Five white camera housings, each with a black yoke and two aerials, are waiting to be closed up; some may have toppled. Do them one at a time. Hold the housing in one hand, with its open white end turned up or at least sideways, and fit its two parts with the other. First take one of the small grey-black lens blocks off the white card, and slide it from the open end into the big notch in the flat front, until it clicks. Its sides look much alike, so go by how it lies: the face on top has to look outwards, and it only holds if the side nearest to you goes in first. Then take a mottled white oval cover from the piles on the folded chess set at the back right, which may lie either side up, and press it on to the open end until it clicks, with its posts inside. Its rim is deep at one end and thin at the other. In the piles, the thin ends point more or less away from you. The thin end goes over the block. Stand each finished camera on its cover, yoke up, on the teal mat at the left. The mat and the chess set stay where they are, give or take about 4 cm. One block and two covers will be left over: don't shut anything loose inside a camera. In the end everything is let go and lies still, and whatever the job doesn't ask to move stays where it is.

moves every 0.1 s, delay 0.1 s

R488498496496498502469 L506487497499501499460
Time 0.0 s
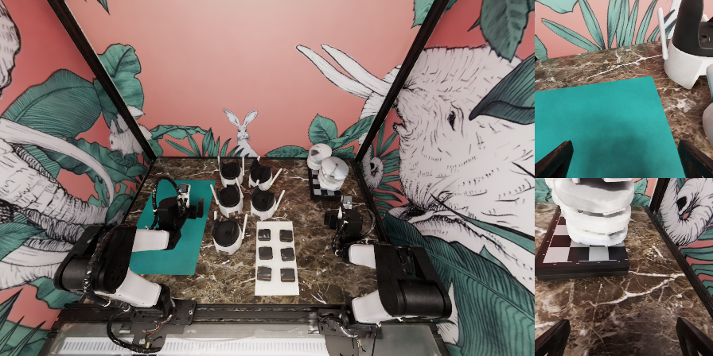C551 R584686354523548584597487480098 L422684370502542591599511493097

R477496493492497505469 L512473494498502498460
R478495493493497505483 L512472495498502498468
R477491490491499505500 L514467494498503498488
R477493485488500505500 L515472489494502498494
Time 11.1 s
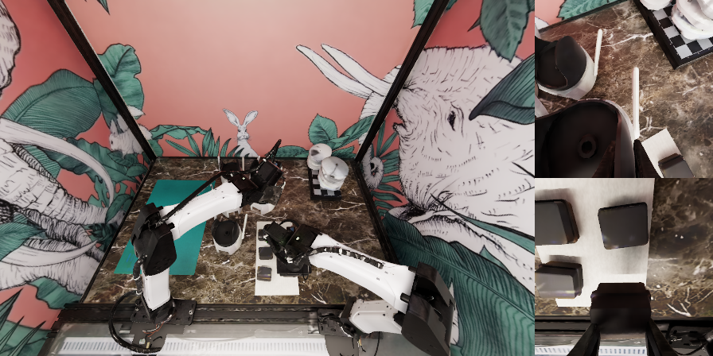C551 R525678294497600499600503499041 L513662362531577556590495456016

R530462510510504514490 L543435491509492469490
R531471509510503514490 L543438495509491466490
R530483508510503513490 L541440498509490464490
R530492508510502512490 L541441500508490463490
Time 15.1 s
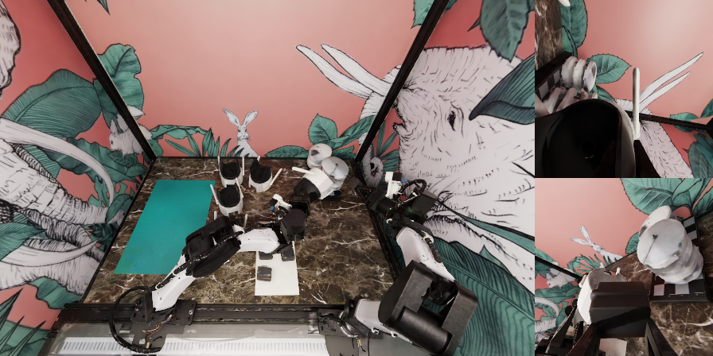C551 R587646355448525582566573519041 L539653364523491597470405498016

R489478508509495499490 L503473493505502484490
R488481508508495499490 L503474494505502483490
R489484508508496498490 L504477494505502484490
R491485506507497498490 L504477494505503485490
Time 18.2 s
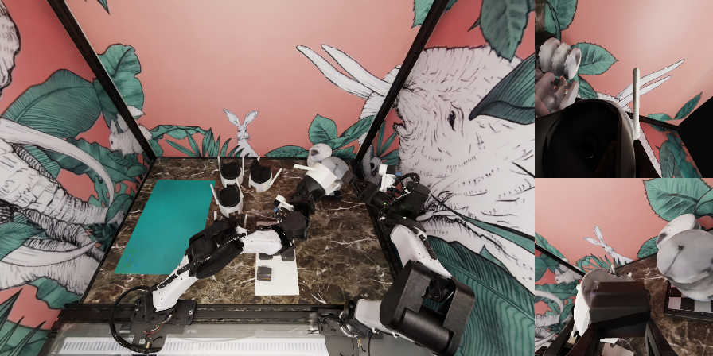C551 R581641359443519580565570529041 L540647363521483596452412495016

R495501505 L504501498
R495501504498501502490 L502502499
R494501503 L500502499
R494501503 L500502500500500501490
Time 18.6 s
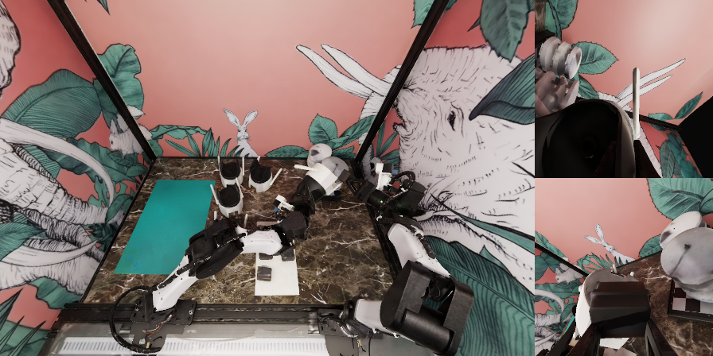C551 R578641360443520579565571529041 L540647362522483596452412495016

R496501503499501501490 L499502500
R496501502499500501490 L499503500499499501490
R496502502498500502490 L498505500499498502490
R495502502 L497505501499498502490
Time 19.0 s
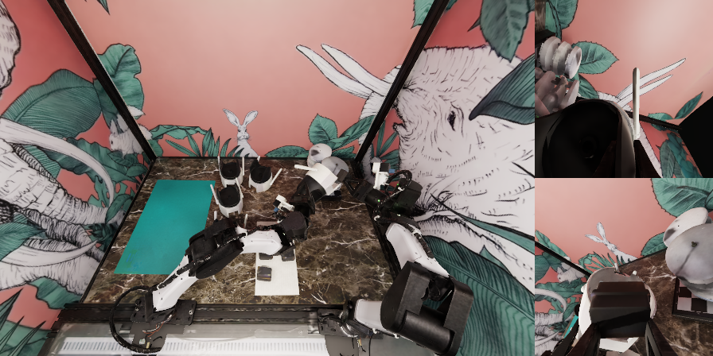C551 R576641360442520579564571529041 L540647362522483596452412495016

R494502502496500504490 L497506501498497502490
R493502502495500506490 L497507501498497502490
R493503501493501509490 L497507501498498502490
R493503501491501511490 L498508500498498502490
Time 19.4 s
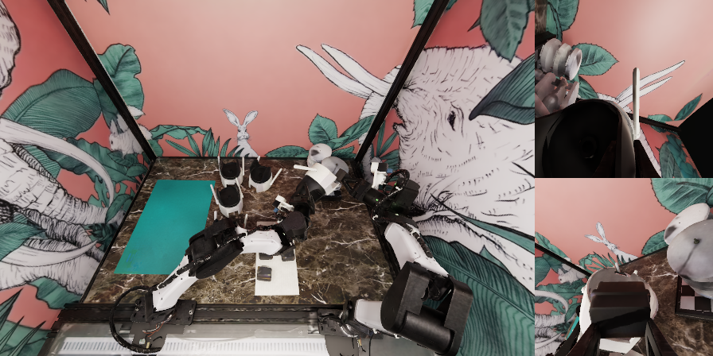C551 R574641361442520579562574527041 L539647363521483596452413495016

R493504500489501512490 L498508500498498502490
R493505500489501513490 L498509500498498502490
R493505500488502513490 L498509500498498502490
R494505500489502513490 L498509500497498502490
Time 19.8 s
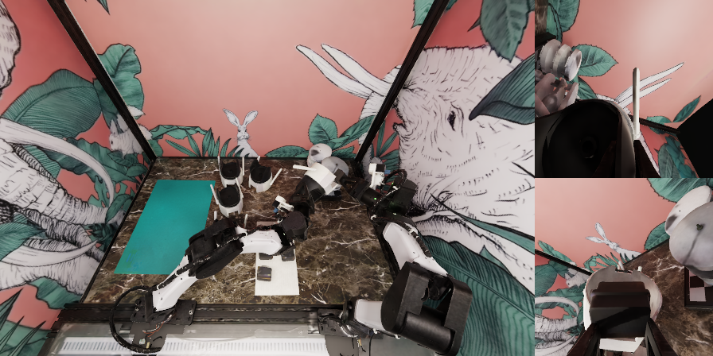C551 R572642361441521578554582519041 L539647363519484597451413495016

R493505501490502511490 L498508500498498501490
R493504503491503509490 L499506499
R491504502493501506490 L498506499499498501490
R491504501495500504490 L497505499499498500490
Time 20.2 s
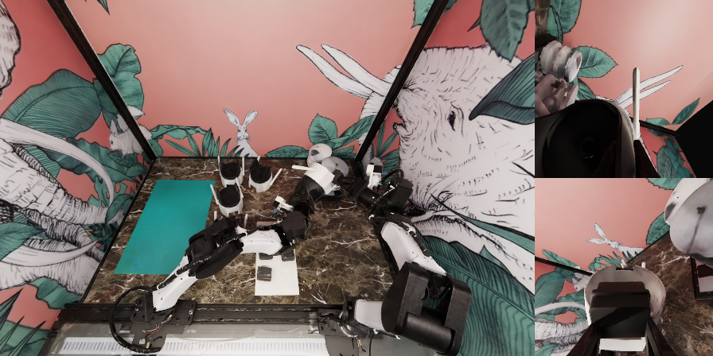C551 R570643361440522577547588511041 L538647363518484597450414495016

R492504501497499502490 L496504499499497500490
R492503500 L495504500499497500490
R492504500498498500490 L494503500499496500490
R491504499 L494503500499496500490
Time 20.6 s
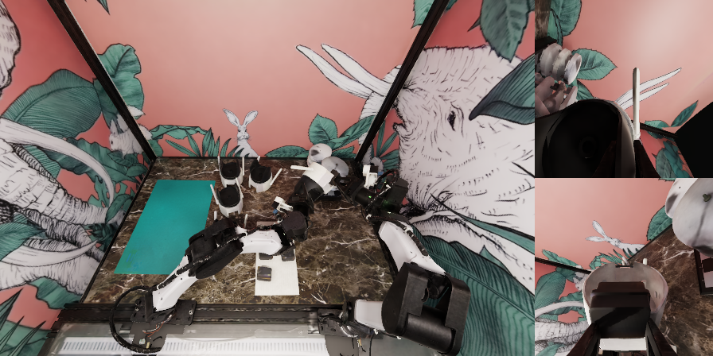C551 R568644361439523576545589509041 L537647363516484597449414495016

R493504499 L495502500500497500490
R494503499 L497502499
R497502499 L498502499
R497502499 L499502499
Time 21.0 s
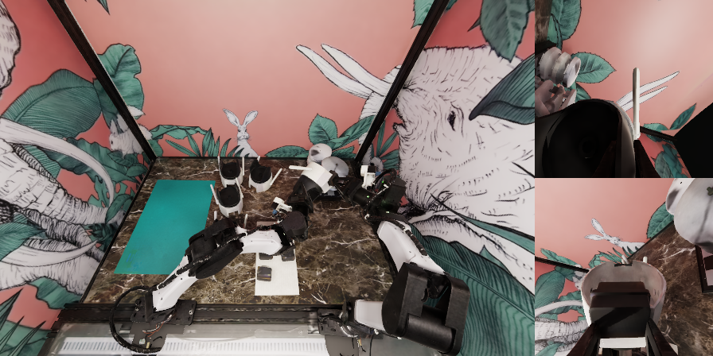C551 R566644361438524575546589509041 L536648363514485598449414494016

R497502499 L499502499
R498502499 L499502499
R498502499 L499502499
R498502499 L499502500
R499502499 L500503500
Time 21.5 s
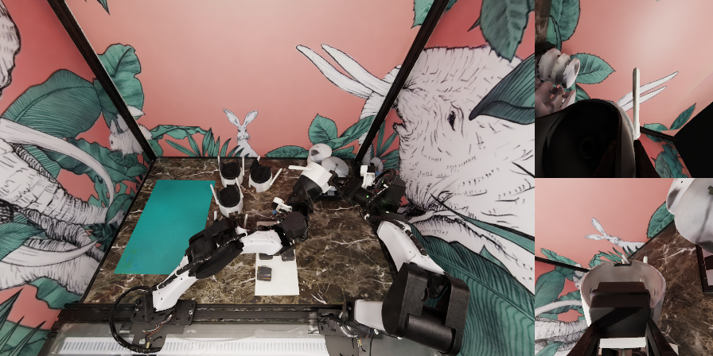C551 R566644361438524575545589509041 L536647363513485598449414493016

R499502499 L500503500
R499502499 L500503500
R499502499 L500503500
R499502499 L501503500
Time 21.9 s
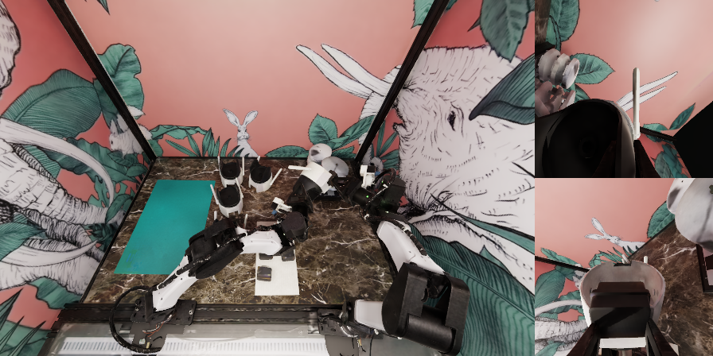C551 R566644361438524575545589509041 L536647363513484598449414493016

L501502500
R500502499 L501502500
R500502499 L501502500
L501502500
L501502500
L501502500
L501502500
L501502500
L501502500
L501502500
L501502500
L501502501
R500501499 L500502501
R499500499500499500490 L499502501499499499490
R497502498499498501490 L501500500500500499490
R495503496498497502490 L502498500500501498490
R492504495498496502490 L503497499501502498490
R490505493497495503490 L504495499501503497490
R489506493496494503490 L505494498501503497490
R487507491496493504490 L507491498502504497490
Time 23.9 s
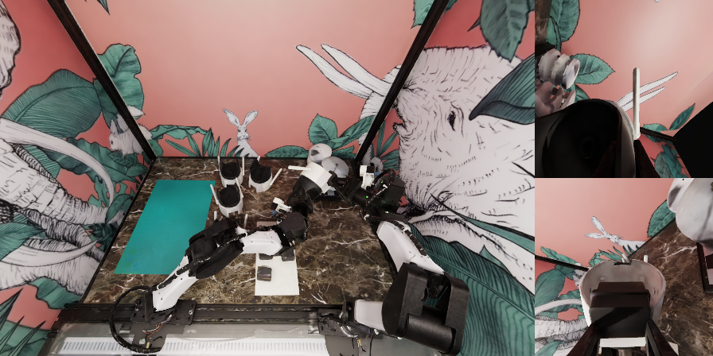C551 R565644361438524574545589509041 L535647363513484598449414493016

R485507490495492504490 L508490497502505496490
R483508489494491505490 L509488497503506495490
R481509487494490506490 L510486496503507495490
R479510486493489506490 L511485496503507495490
R477511485493488507490 L512482495504508494490
R475511483492487507490 L513480494504509493490
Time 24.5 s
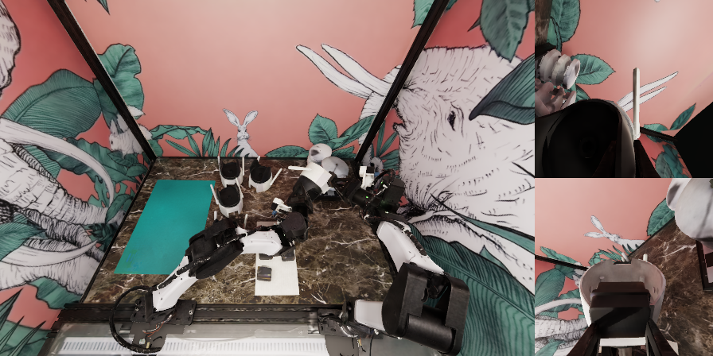C551 R565645360437525574545589509041 L536648363513485598449414493016

R474510483492487508490 L514478494505509492490
R472511481491486509490 L515476493505510492490
R471511481491485509490 L516475493505511491490
R469512479490484510490 L517473492506512491490
R467513477489483511490 L518471491506512490490
R464513475489482512490 L520469491507513490490
R462514474488481512490 L521467490507514489490
R462515473488480513490 L521467490507514489490
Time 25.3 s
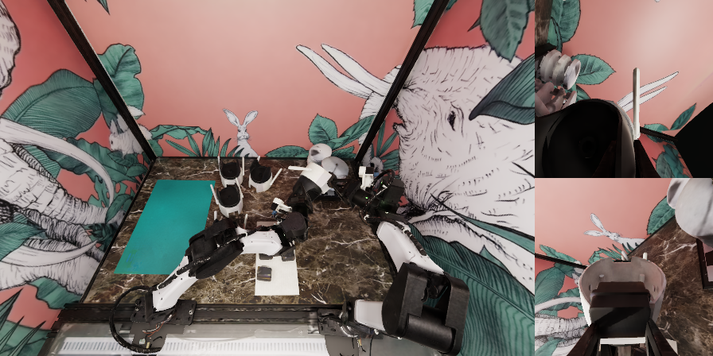C551 R565645360437525573546589509041 L536648363513485598450414493016

R460515471487479513490 L522465489508515488490
R458516469486478514490 L523463488508516488490
R455517467485477515490 L525461487509517487490
R453518465484476516490 L526459486509518487490
R453518465484475516490 L526458486509518487490
R500500500500500500490 L500500500500500500490
hold
R497501499
R497502498 L502498499
R497502498499499501514 L502498499
R497501498499499501514 L502498499
R497501498499499501513 L501498499
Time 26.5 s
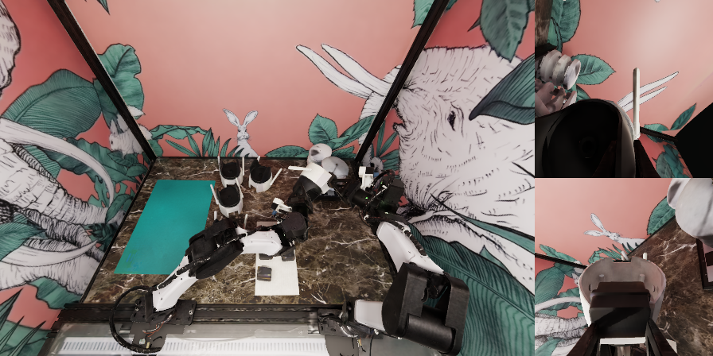C551 R565646360436525573545589510047 L536648363513485598450414493016

R500499501
R502498503
R503498503
R513494492
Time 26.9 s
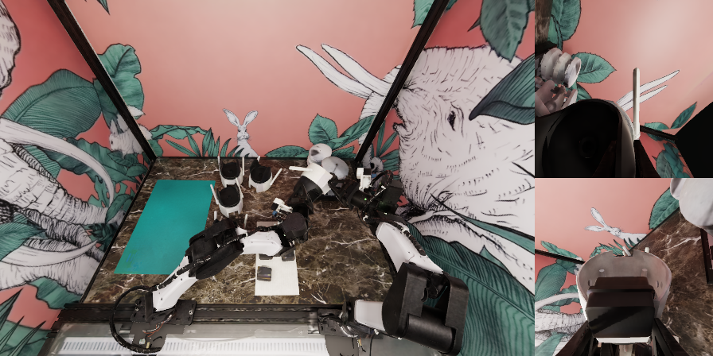C551 R563646359434525571544589510053 L536648362514485598450414494016

R522491481
R521492480
R517500488506499492500
R511510497509497486500
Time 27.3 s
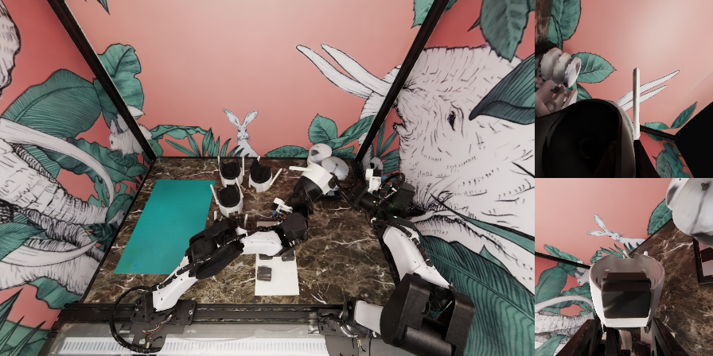C551 R569643355437524574546588511053 L536648362514485598450414494016

R511516504512497481500 L493494498502501504490
R513518508514498479500 L488489496504502509490
R515520512515499477500 L479482492506503515490
R517519514517500476500 L473467488510504518490
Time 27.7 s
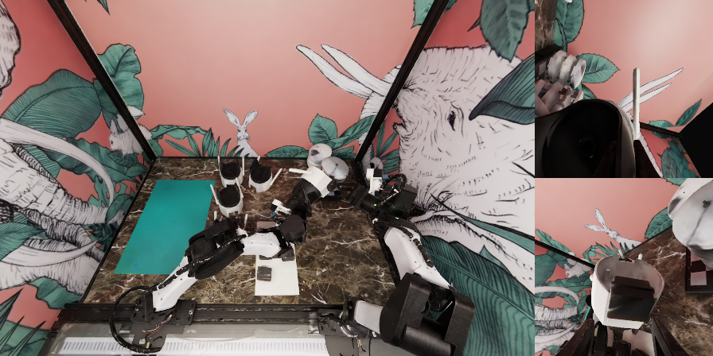C551 R570645355438525574558578522053 L535651361517486597456411495016

R518516515518500474500 L468452486513505518490
R519514516519501474500 L466447486515505517490
R520513516519501473500 L465452486516504518490
R520514515519501473500 L466460485517504520490
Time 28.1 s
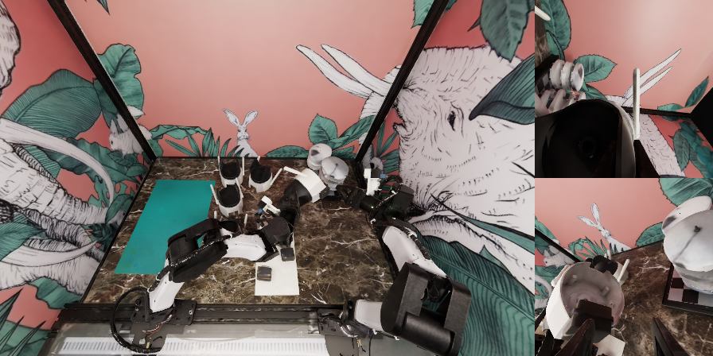C551 R573648358441526577573559535053 L527644356527482595474404490016

R521514515518501473500 L468468483517504522490
R520513514518501473500 L468471482517504523490
R520513514518501473500 L468471481518504522490
R520513513518502473500 L467470481518504522490
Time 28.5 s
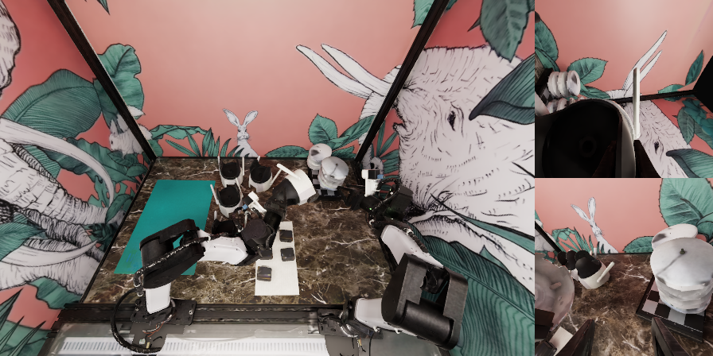C551 R576651361446526580583533545053 L518639351537478590495402479016

R521512513517502474500 L467472481519504521490
R522511512517502474500 L467475480520504521490
R522510511517502473500 L468480479520504521490
R522510510517501473500 L469483478520503522490
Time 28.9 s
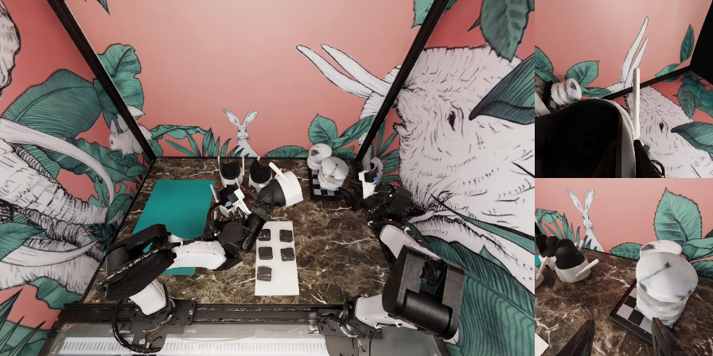C551 R580653363452524584587505549053 L508634344547474584513407465016

R521510510517501473500 L470486478521503521490
R521510510517501473500 L470487477521503521490
R520510509517501474500 L472491479520502520490
R520509508517501474500 L475493480519502519490
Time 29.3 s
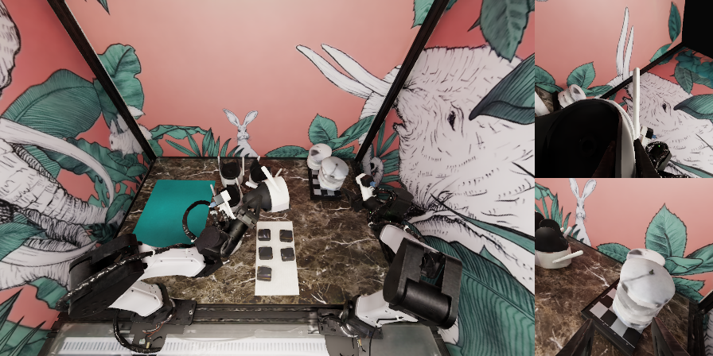C551 R584655365456522587584475549053 L498632337557472577528418450016

R520508508517502474500 L481496483517501516490
R520507507516502474500 L486500486514501514490
R519506507516501474500 L492501492522494524490
R519507507516501474500 L495499496531487534490
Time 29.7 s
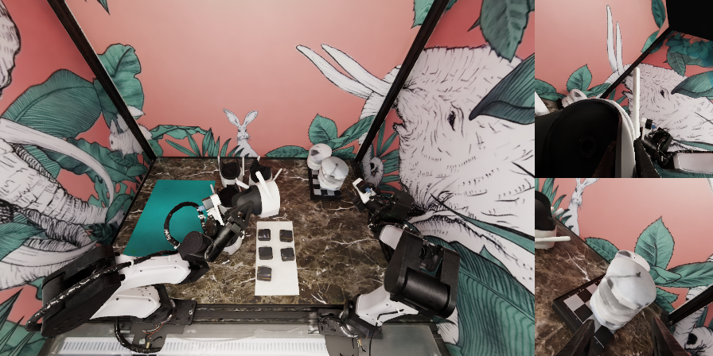C551 R588656367459517590574448543053 L493631332564470571537431438016

R517507507516501474500 L496496500540480542490
R515507507516501474500 L495496501544477546490
R513506507516501474500 L494496501546475548490
R513506507516501474500 L494496501547475549490
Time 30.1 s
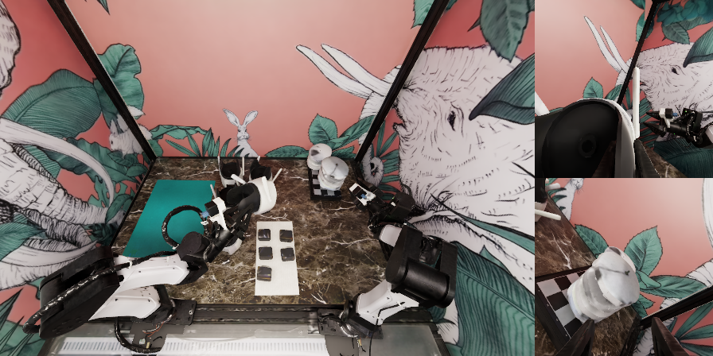C551 R591657369462512592558426534053 L494632331566470569563472428016

R513507507515501474500 L494496501548475550490
R512507508515502474500 L494496501548474550490
R511507508516502474500 L494496501548474551490
R511506508516502474500 L494496502548474551490
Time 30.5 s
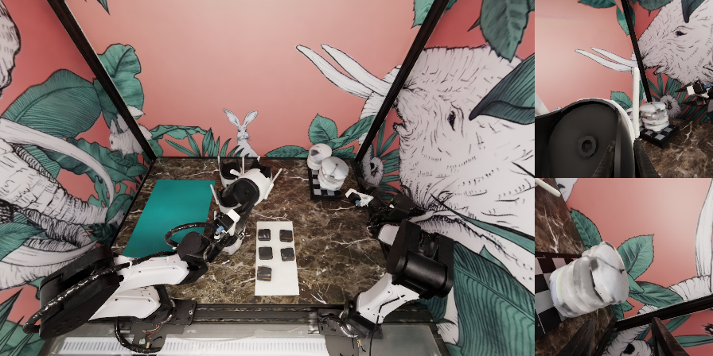C551 R592658370463508593537410522053 L494632330566471569575533443016

R511506508515502475500 L494496502549474551490
R510504508515503477500 L494496502548474551490
R509503508513503480500 L494496502542477544490
R509502507511503483500 L494496502536480537490
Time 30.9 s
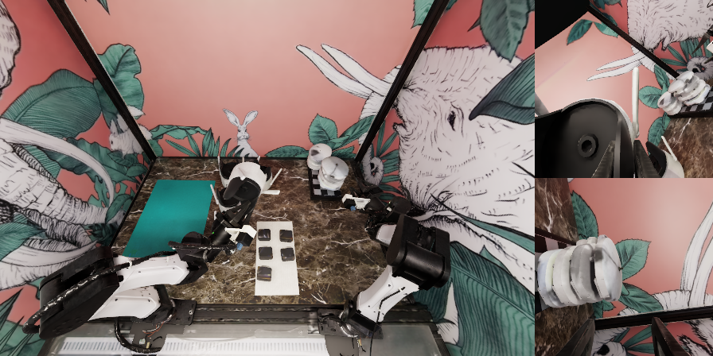C551 R593660371464503593515402509053 L494633330566471569555582482016

R508501506507503489500 L494496502525486525490
R508501505505503493500 L494497502516490515490
R508502505503503497500 L494497502509493508490
R508504505501503499500 L493497503506494505490
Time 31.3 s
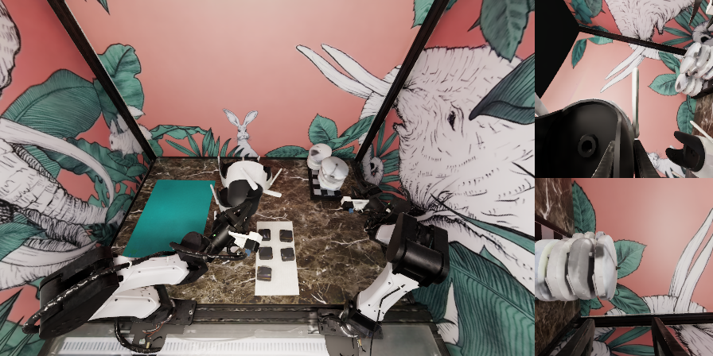C551 R593659372464500593504400502053 L494633330566471569535594506016

R508505505 L493496503505495503490
R509505505 L493497503504495502490
R508504505 L494497502503496501490
R505502503 L495497502502497500490
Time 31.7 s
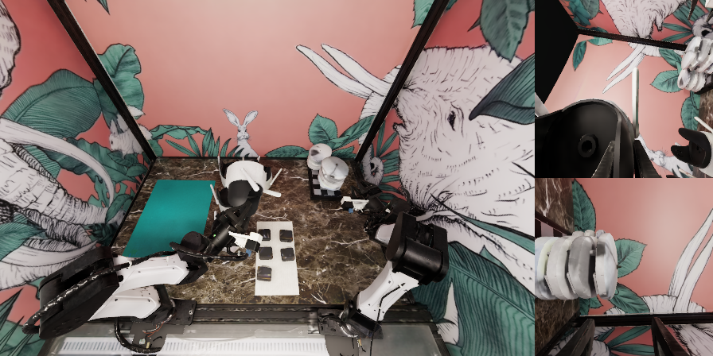C551 R593660372465500594504400501053 L494633331566471570531595510016

R504500502 L495496501
R502499500 L496496501
R502500500 L498497501
hold
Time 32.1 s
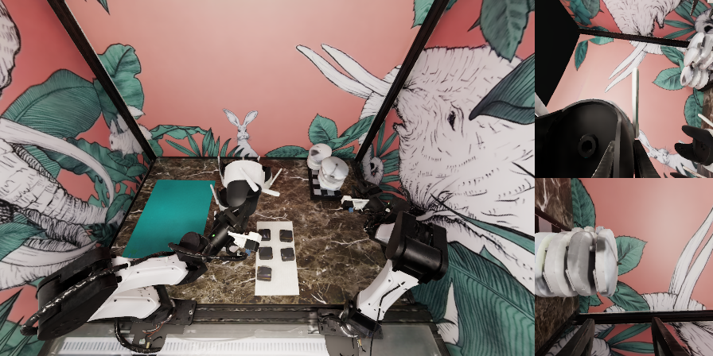C551 R594661373466500594503400501053 L493632331565470570530595512016

hold
hold
hold
hold
R506507506499503498481
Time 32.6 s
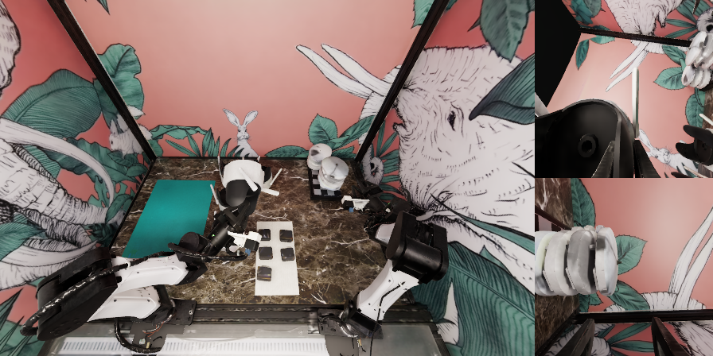C551 R595661373467500594503400501053 L493632331564470570531594513016

R512514513498508497481
R511513512498507497489
R505511515498506498500
R500506517499503499500
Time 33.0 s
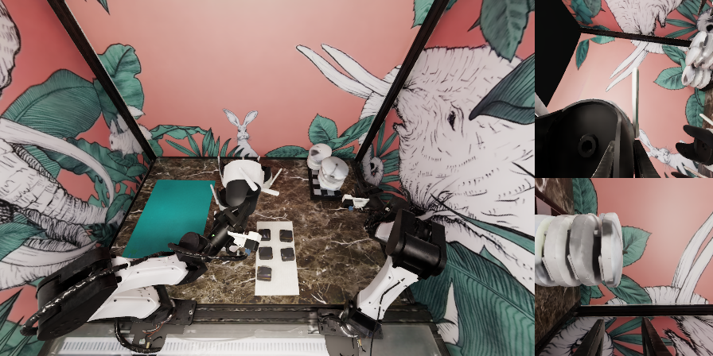C551 R598663376472501596501400501035 L493632331564470570531594513016

R496505520499502499500
R494507518
R494507515497501500500
R496506509497501500500
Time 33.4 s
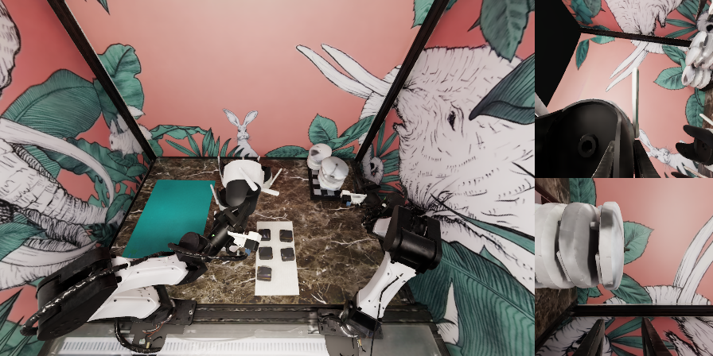C551 R598664381474500597500400500035 L493632331564470570531594513016

R496506508
R495506508
R493506510
R493506510
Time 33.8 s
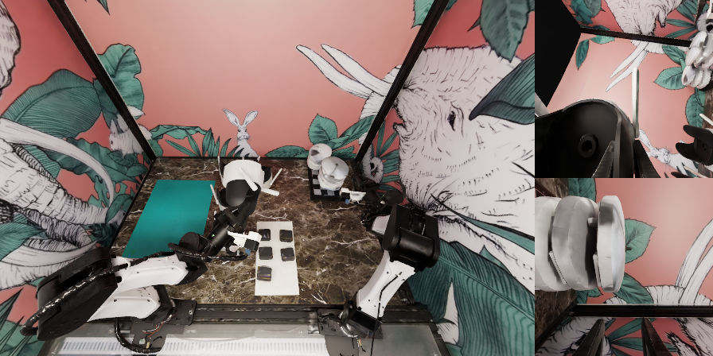C551 R598664384475501597499400501035 L493632331564470570531594513016

R493506509
R494505506
R495505503
R495505502
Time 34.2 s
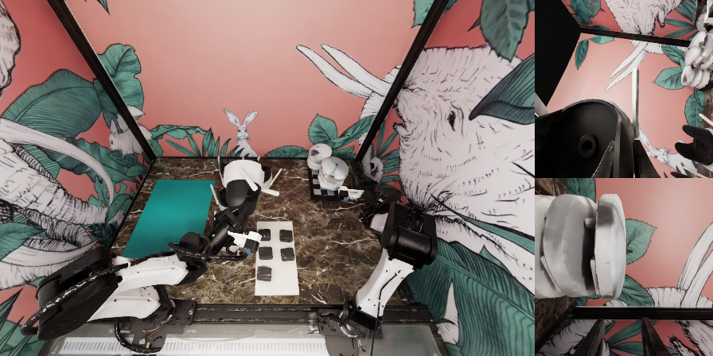C551 R598664386475501597499400501035 L493632331564470570531594512016

R495505502
R495504502
R495504501
R495504501
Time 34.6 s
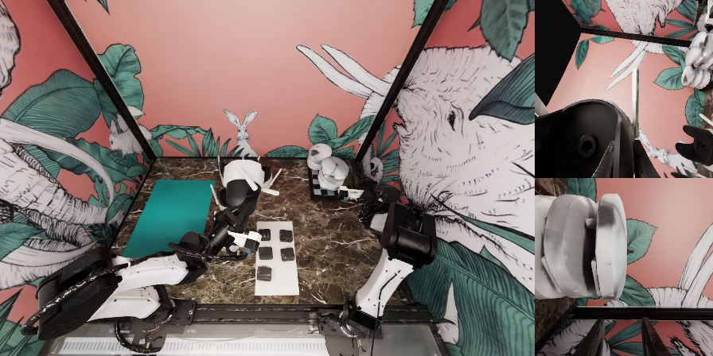C551 R597664386475502597500400502035 L493632331564470570531594512016

R497503501
hold
hold
hold
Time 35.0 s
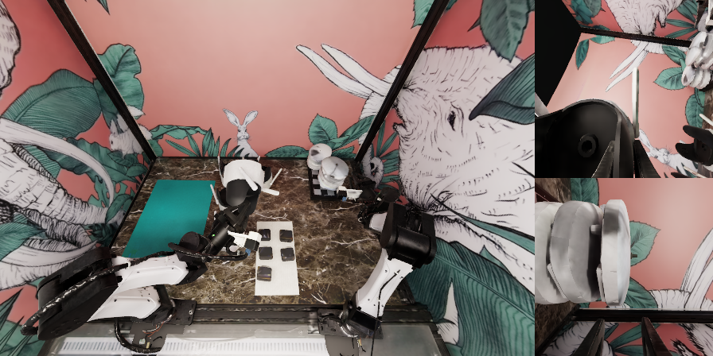C551 R596665387475503597500400503035 L493632331564470570531594512016

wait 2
R492500501500498500500
R484499502500497500500
R485499502500497500500
R485499502500497500500
R488499501501497500500
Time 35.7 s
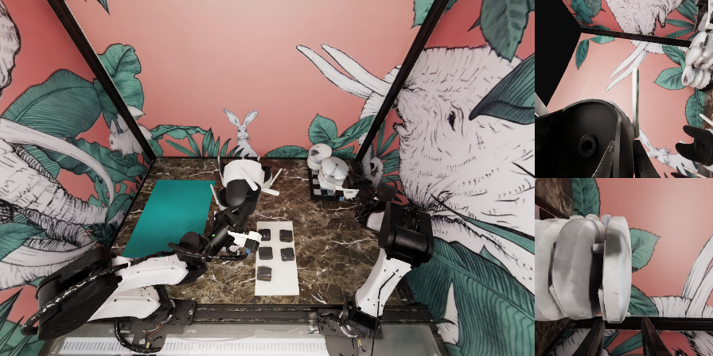C551 R592665387472503596500400503035 L493632331564470570531594512016

R488499501
R490499501
R491498500501498500500
R493498500
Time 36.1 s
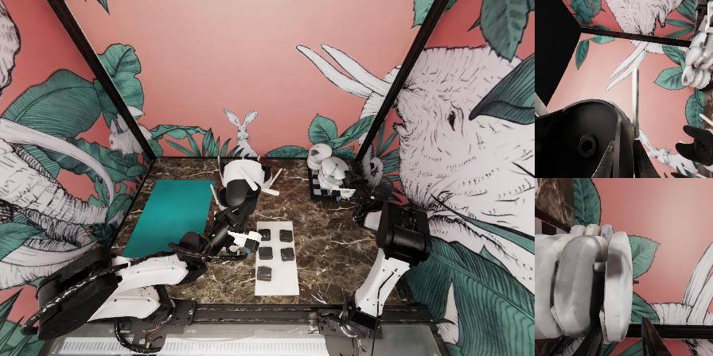C551 R588666388469503595500400503035 L493632331564470570531594512016

R492498500501498500500
R491498500
R490498500501497500500
R494498500
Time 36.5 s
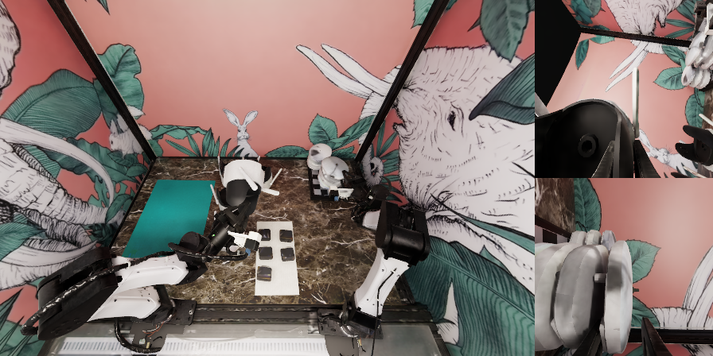C551 R586666388468503595500400503035 L493632331564470570531594512016

R497498499
R498498499
R498498499
R498498499
R498498499
R498498499
R498498499
R499498500
hold
